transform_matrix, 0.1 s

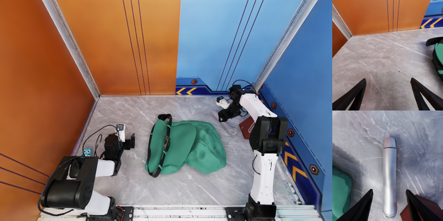R 497 -307 62, 17 6 -98, 45 -89 3, 69. L 374 296 68, 91 -3 -40, -6 -100 -7, 92. Camera -60 57 793, 65 1 -76, 0 -100 0
right matrix: 0.874 0.453 0.173 0.497 0.450 -0.891 0.058 -0.307 0.180 0.028 -0.983 0.062; gripper: 0.069
left matrix: 0.401 -0.059 0.914 0.374 -0.084 -0.996 -0.027 0.296 0.912 -0.066 -0.404 0.068; gripper: 0.092

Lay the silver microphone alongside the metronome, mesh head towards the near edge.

right matrix: 0.884 0.446 0.140 0.494 0.441 -0.895 0.065 -0.310 0.154 0.005 -0.988 0.042
left matrix: 0.400 -0.059 0.915 0.375 -0.084 -0.996 -0.027 0.296 0.913 -0.066 -0.403 0.068
